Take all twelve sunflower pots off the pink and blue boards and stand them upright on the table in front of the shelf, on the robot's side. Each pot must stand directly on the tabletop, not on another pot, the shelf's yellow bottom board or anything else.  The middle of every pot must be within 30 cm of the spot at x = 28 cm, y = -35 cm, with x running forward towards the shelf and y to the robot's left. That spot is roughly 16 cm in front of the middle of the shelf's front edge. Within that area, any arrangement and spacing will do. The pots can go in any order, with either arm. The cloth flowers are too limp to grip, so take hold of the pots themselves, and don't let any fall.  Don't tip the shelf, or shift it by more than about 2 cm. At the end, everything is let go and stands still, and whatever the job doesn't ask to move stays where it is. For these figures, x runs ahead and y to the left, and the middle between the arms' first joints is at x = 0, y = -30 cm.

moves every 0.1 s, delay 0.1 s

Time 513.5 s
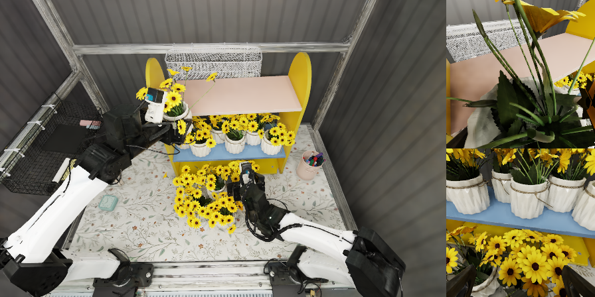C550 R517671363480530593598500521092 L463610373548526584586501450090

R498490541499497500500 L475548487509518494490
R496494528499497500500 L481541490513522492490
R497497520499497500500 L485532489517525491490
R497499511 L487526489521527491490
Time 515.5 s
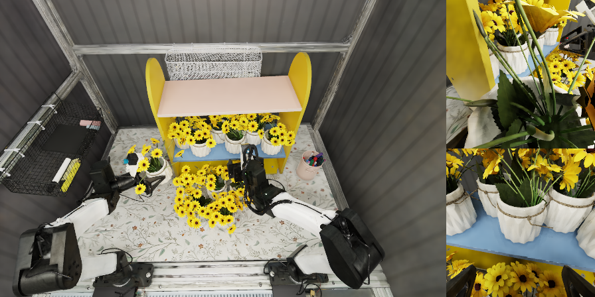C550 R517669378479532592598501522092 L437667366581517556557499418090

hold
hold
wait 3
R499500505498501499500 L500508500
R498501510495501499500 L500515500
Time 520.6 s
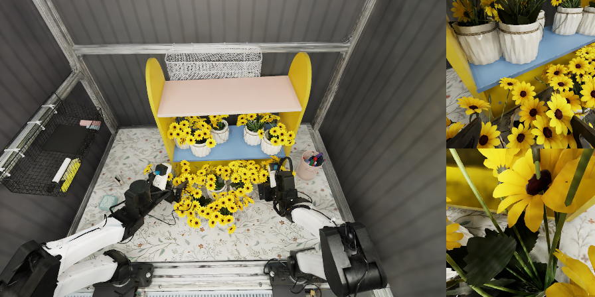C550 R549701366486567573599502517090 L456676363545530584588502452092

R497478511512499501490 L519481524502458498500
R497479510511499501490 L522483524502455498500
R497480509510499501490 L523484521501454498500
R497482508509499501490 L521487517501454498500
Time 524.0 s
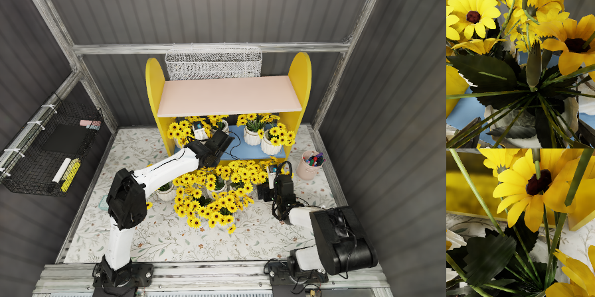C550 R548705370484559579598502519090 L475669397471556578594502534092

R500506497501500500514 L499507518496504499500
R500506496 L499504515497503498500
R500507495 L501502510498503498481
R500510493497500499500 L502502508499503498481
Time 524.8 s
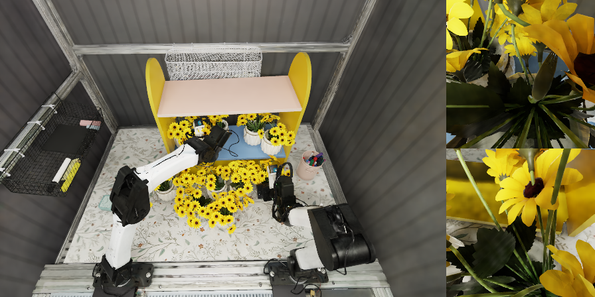C550 R548704371484556581598502519092 L474670401472558577595504532090

R503498489 L501502506
R505487480 L501497504
R505478473 L501493502
R505466468 L504488491
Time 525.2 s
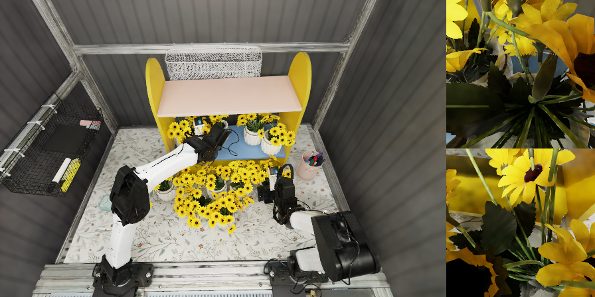C550 R549702367484556581598502519092 L474670402474559577595503530090

R506461466496500499500 L507483480
R506456471493501499500 L515480456
R504448479492502499500 L522477434
R502454498497508500500 L522475419
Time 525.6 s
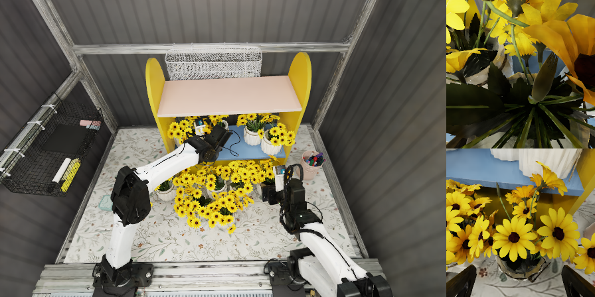C550 R550681360483550585598501519092 L478670395474560575595505530090

R502464512502514501500 L515473416503500498490
R501482527507519501500 L486473426504500498490
R503484540513524501500 L464473435506501498490
R505477543518524501500 L441474444507504498490
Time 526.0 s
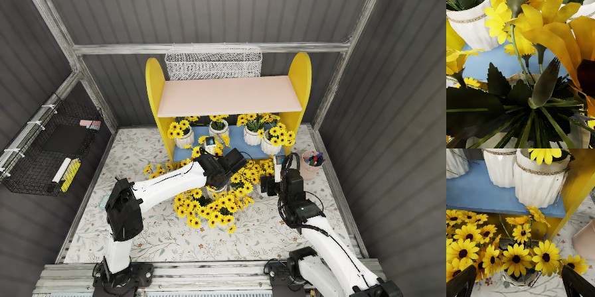C550 R548677365494551586600499508092 L482671369479564573597508521090

R505467541522522503500 L436472450509507495490
R506460532522517504500 L433475453510512494490
R505459527521514504500 L436479454509516493490
R504466518516509504500 L441484458508517494490
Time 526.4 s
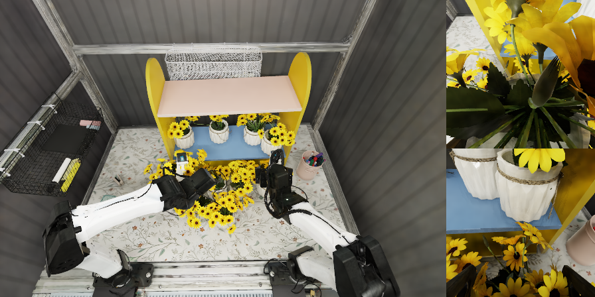C550 R549677374508543590600496493092 L460669353485564575599507514090

R502473511511506504500 L447486463507517495490
R501476507509504504500 L462488475507513497490
R500480506507503503500 L475491483506510498490
R499481505506502503500 L491494492504506500490
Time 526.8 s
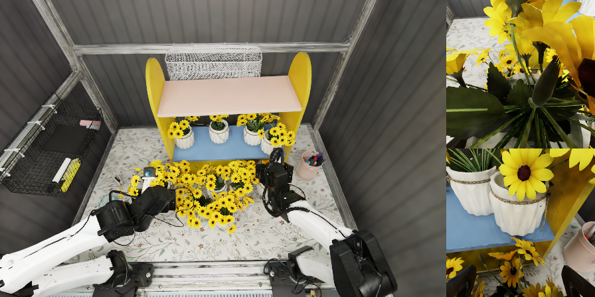C550 R550674376512537592599497488092 L442666341500561579600502499090

R498482505505502503500 L497497497503504500490
R498485504504501502500 L499496500503501499490
R499490502503501502500 L499495500504500498490
R500497500 L499493501504499497490
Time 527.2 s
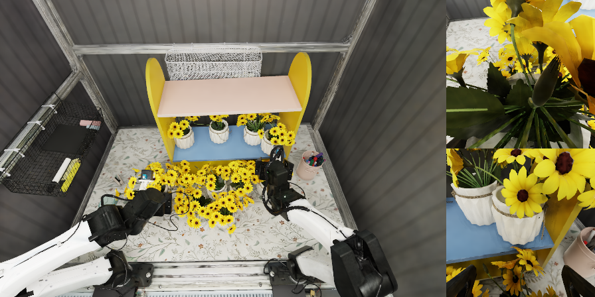C550 R549670378513533594599500487092 L441667340503562578600504493090

L499493501504499497490
L499492501504499497490
L500493501504499497490
L500494502504499498490
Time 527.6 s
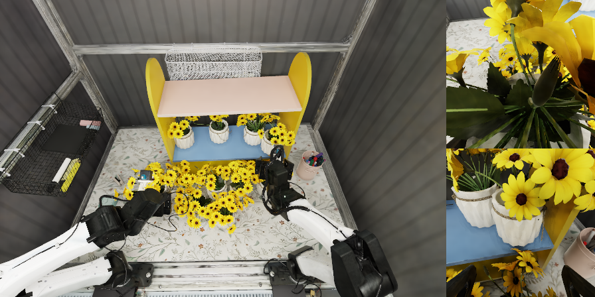C550 R549670378513532594599500486092 L440666339504561579600503493090

L500496503503498499490
L499497502
L500498502
hold
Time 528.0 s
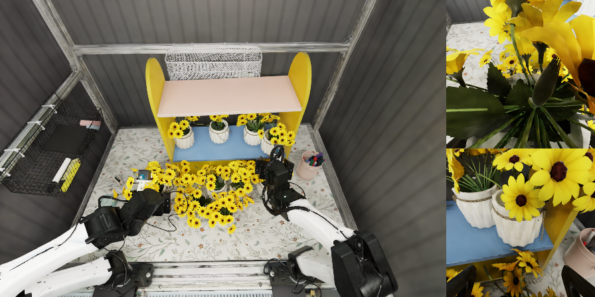C550 R549669378513532594599501486092 L440665340503559580600502495090

hold
hold
hold
hold
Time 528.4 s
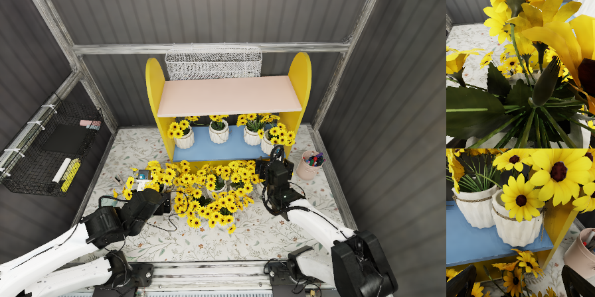C550 R549669378513532594599501486092 L440665340503559581600502495090

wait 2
R501501506497500500500 L500509499
R501501512494501500500 L500518499
R502502526486502502500 L499542499
R502505537478503503500 L499560500
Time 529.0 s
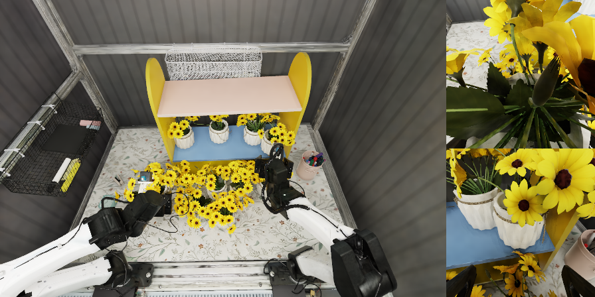C550 R548668380513533593599501486092 L440670340502559580600503495090

R506511540475503503500 L501569501
R507519535475502503500 L504567503502501496490
R507525526478501502500 L508549506504501494490
R508525523483500501500 L511534508505501492490
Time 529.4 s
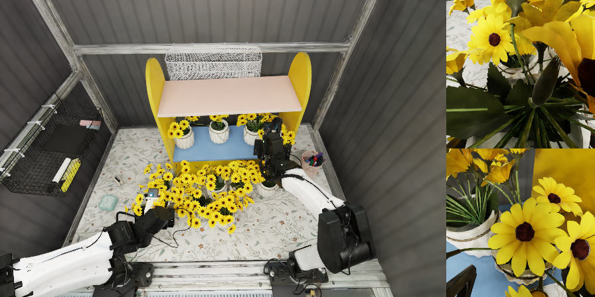C550 R549665395515547587598502482092 L437696338499563578599509495090

R507521519488500500500 L513517510506501491490
R506517518491500500500 L513510509505501492490
R504514514493499500500 L511506507504501493490
R504511512495499500500 L508505505503501495490
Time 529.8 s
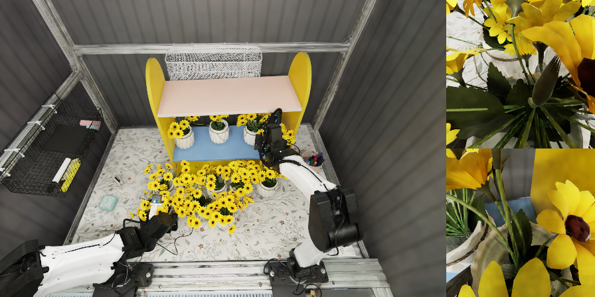C550 R551668402516555582598501480092 L439705339501560580600505495090

R503510507495499500481 L505505503502501497490
R502510504496499500481 L503504502
R502510502496498500484 L502502501500501498514
R502510502496499500484
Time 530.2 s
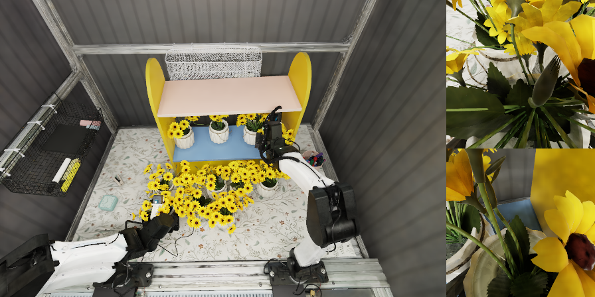C550 R552668404516556582598501480089 L440706340502559581600502495090

R502510502496499500484
R502510502496499500490 L500504498
R502510501496499500490 L499506497497501502500
R501509500496499500490 L499506497497501502500
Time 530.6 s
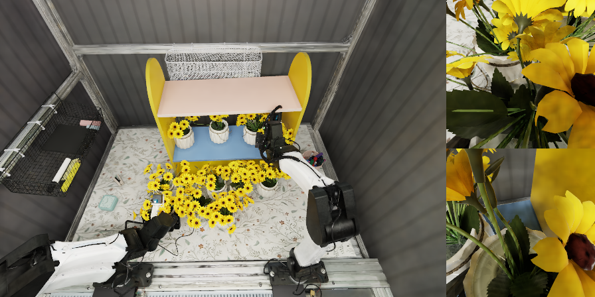C550 R552668404515556581598501481089 L441705341504557582600500496092

R501504498497499499490 L499506497497501502500
R501500497497500499490 L498506497497501502500
R499494487 L499504494497501502500
R497489477 L499502492497501502500
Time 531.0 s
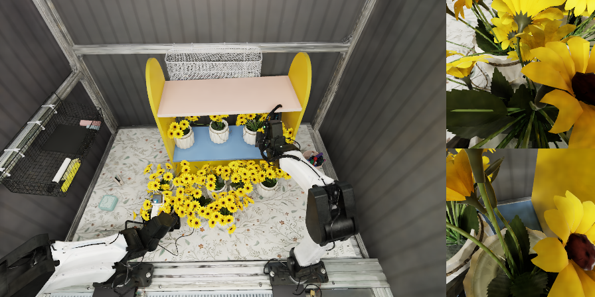C550 R552668405515557581598501481089 L440705340503557582600500496092

R493486453 L499495487
R491484431 L499487483
R491482415 L498477477
R494479413503502500490 L495470474
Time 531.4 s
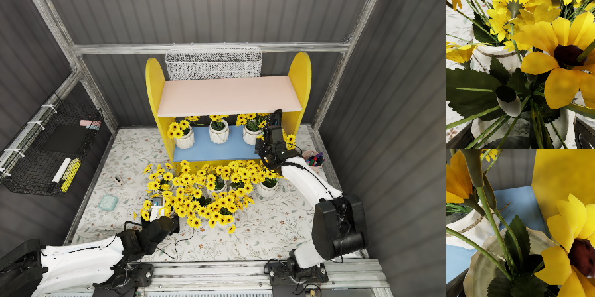C550 R549668391513561578599500484089 L441704336506559580600500492092

R514482416505505500490 L491460475500496502500
R531485420506506500490 L486454478500495504500
R542496431507507500490 L483447486500494506500
R544506441507507499490 L484444491501494507500
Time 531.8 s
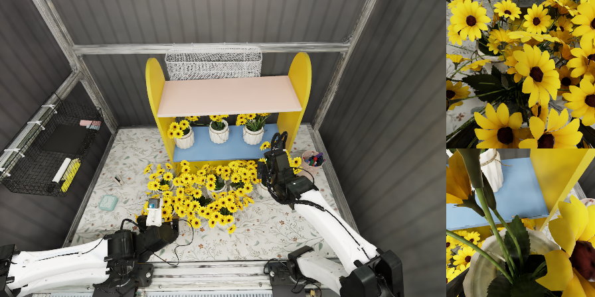C550 R550666363510563577599500487089 L445689329511558581599495490092

R537528459506506499490 L494451506503496507500
R527545471505503499490 L505460519505499507500
R513555487505501499490 L519475535507502507500
R504553501509500500490 L533481547510505506500
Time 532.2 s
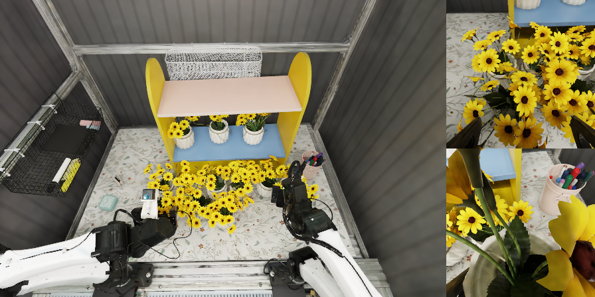C550 R563685344516566573598498481089 L446674332506556583600499494092

R498530512513500501490 L549483555512509502500
R497507519517500502490 L561482561513511498500
R496483524519501503490 L568478567516513494500
R496474524519501503490 L573472572518514491500
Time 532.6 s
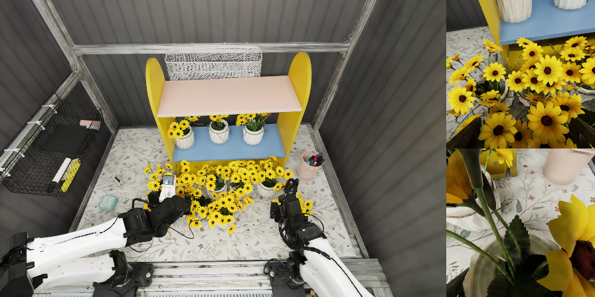C550 R563701342515569571598496482089 L456677347504553585599508490092

R498474520517501502490 L571471577518513491500
R499477516514501501490 L569472580518512491500
R500480513512501501490 L558474577516511491500
R501481512512502501490 L548478571513509492500
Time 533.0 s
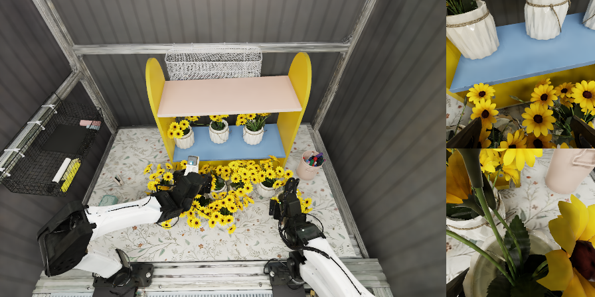C550 R562699345514565575599499483089 L475677371513544589598506482092

R501483511511502500490 L536480558510507493500
R501486508508502500490 L528483547508506495500
R501489506506502500490 L520487533506505496500
R501493504504501500490 L515491525504505498500
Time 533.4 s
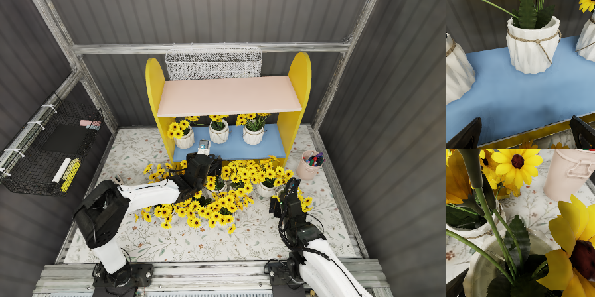C550 R562696346514560579598501482089 L484675389519537591598503479092

R501496503 L512493515503504498500
L510492509503503498500
L508492505503503498500
L507492505503502498500
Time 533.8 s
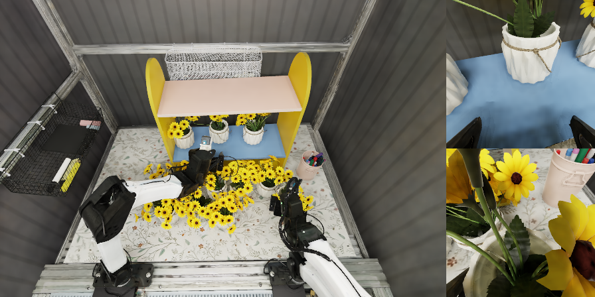C550 R562694348515557581598501481089 L486675393520536591597503477092

L507492504503502498500
L507493504503502498500
L506493504502501498500
L504495503
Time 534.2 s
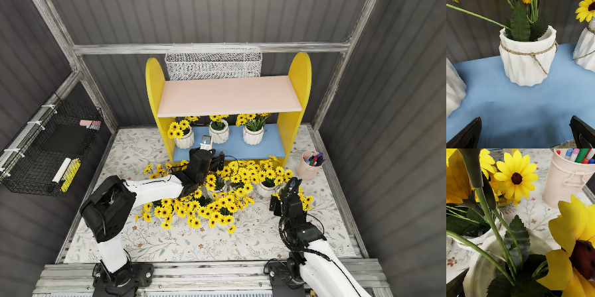C550 R562694348515557581598501481089 L487674393522534591597502476092

L502497501
hold
hold
hold
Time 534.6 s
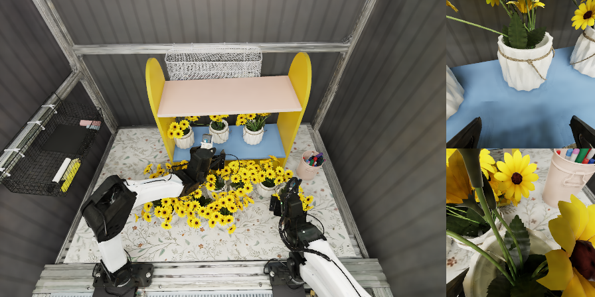C550 R562694348514557581598501481089 L488673394522533592597501476092

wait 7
R500507499 L501502508
R500513499 L504502515
R500520500 L510502534498500501500
R499521502 L513502548497501501500
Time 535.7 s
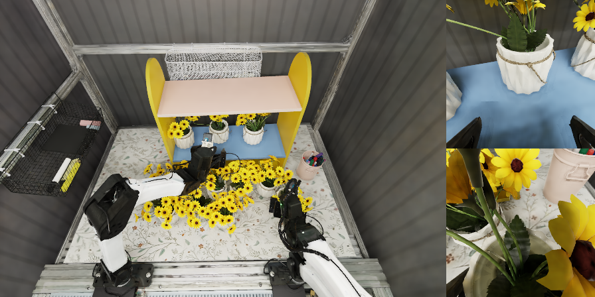C550 R562698347515559579598500481089 L489673397522533592597501476092

R499515504503500501490 L513503551496501502500
R498507506505500501490 L511506545496502503500
R498502506505500501490 L510510533495502504500
R499503504503500501490 L509511526496503504500
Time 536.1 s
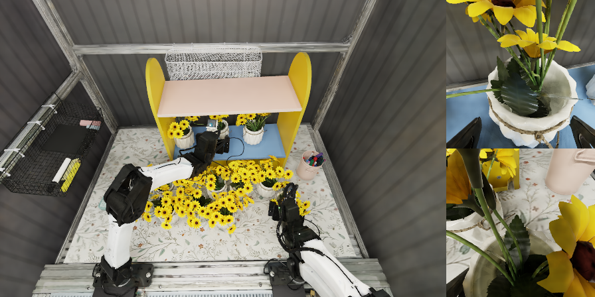C550 R562704347515559580598501481089 L493671416521533592598499478092

R499504502 L507511520496502504500
R499505500 L505510517497502504500
R500506499500500500514 L502508512497501503500
R500506498 L502507508498502503500
